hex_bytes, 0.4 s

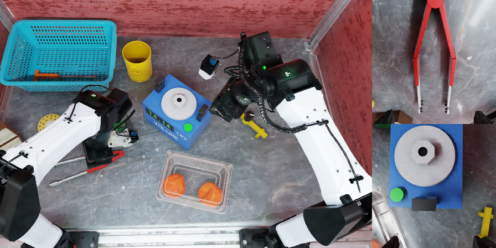R 121 609 327, -39 89 25, 57 2 82, 59. L -225 764 228, -32 94 -11, 34 0 -94, 67. Camera 851, 5 92 39, 100 -6 0

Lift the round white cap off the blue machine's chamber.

9B574991B7CB8837DD5528008008008008008003EC
